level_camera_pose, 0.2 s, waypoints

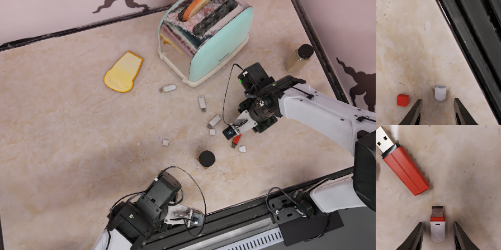R 207 737 187, 0 100 1, -57 -1 82, 40. L -39 715 -69, 31 95 2, -20 9 -98, 39. Camera 750, 1 97 22, 100 -1 0
R552684297500600501443499582040 L490679233531595502480509402039

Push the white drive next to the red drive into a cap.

R552685297500600500443500582001
